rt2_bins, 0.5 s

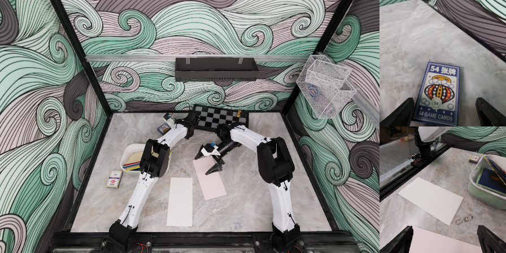R 293 -5 118, -46 79 -41, 87 50 0, 86. L 571 169 35, 55 61 -57, 78 -63 7, 84. Camera -128 53 884, 65 0 -76, -1 -100 0

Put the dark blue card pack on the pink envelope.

0 128 128 128 128 128 128 13 128 128 128 128 128 129 15
